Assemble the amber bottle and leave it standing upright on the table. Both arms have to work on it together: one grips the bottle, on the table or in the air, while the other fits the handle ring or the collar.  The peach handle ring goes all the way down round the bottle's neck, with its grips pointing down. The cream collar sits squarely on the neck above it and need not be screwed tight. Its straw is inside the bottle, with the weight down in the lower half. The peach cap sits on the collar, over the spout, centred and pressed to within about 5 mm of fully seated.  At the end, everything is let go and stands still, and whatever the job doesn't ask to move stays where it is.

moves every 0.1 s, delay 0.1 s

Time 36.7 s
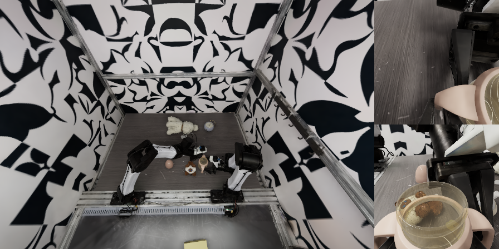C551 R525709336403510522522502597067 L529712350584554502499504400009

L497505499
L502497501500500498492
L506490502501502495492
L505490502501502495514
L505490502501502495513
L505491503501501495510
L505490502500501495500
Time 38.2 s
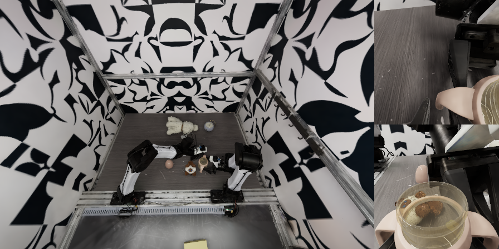C551 R525709335403510521522502598067 L527708352586550504500506400049

R501500502 L451465511498497505540
R501500502 L446462511497497508526
R501500502 L448468513496496510517
R501500502 L447479515495495512500
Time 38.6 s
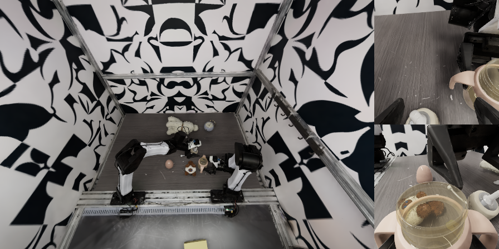C551 R525709335403510521522503598067 L516695357585552507505506400085

R501500502 L452486512494495513500
R501500502 L465492504495497511500
R501500502 L466498502494494514500
R501500502 L466503503494490517500
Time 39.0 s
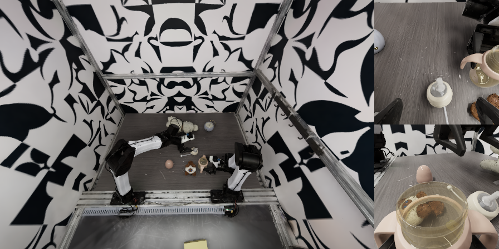C551 R525709335403510521522503598067 L505691362580559509510502401085

R501500502 L471505503495491515500
R501500502 L480510501497491514500
L489514497497492512500
L495515495498492511500
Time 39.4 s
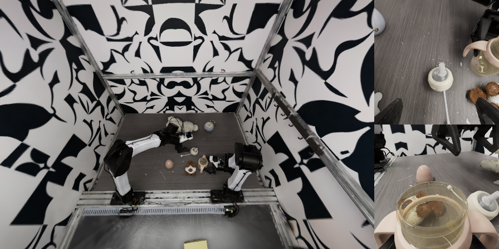C551 R525709336403510521522503598067 L500694363571569513518500402085

L498515494498493509500
L499515494498494509500
L497516496497494508500
L496518497497494508500
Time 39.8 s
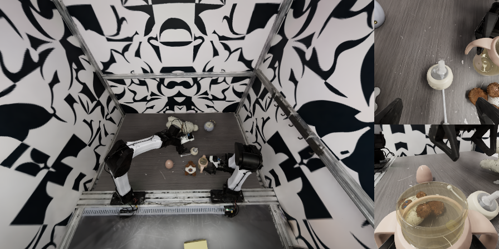C551 R525709336403510521522503598067 L502695361568572515521501402085

L496519497497494508500
L497520496497495508500
L497519496497496508500
L495516497497496507500
